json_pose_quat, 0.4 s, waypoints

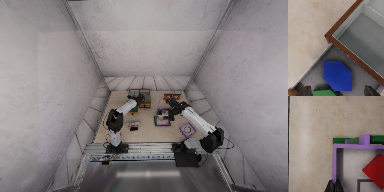R 215 -137 189, 2 42 -91, 100 0 2, 4. L 399 184 140, 45 38 -81, 65 -76 0, 69. Camera -117 59 902, 65 -1 -76, -1 -100 0
{"right": {"position": [0.215, -0.137, 0.189], "rotation": [0.145, -0.688, -0.693, -0.157], "gripper": 0.004}, "left": {"position": [0.399, 0.184, 0.140], "rotation": [0.106, -0.893, -0.330, -0.289], "gripper": 0.069}}

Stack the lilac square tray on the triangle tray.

{"right": {"position": [0.217, -0.137, 0.122], "rotation": [0.145, -0.689, -0.693, -0.155], "gripper": 0.000}, "left": {"position": [0.400, 0.184, 0.140]}}
